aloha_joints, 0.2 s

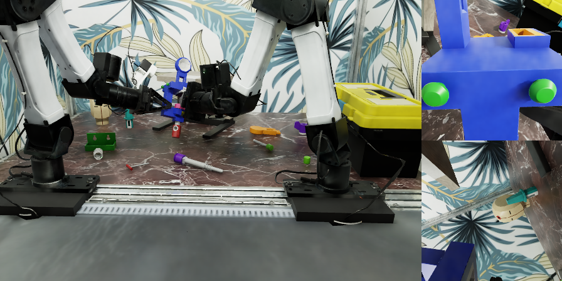R joints 55 106 37 61 18 112, 315 49 141, 80 59 -14, -31 20 -93, 0. L joints -18 79 20 36 42 -5, 280 94 134, 44 -85 -29, -78 -52 34, 26. Camera -658 -73 354, 95 4 -32, 4 -100 0
[-0.314, 1.371, 0.352, 0.631, 0.725, -0.080, 0.27, 0.960, 1.853, 0.652, 1.061, 0.318, 1.957, 0.00]

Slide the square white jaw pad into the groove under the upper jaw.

[-0.320, 1.364, 0.348, 0.638, 0.746, -0.077, 0.00, 1.032, 1.762, 0.608, 0.999, 0.497, 1.950, 0.00]
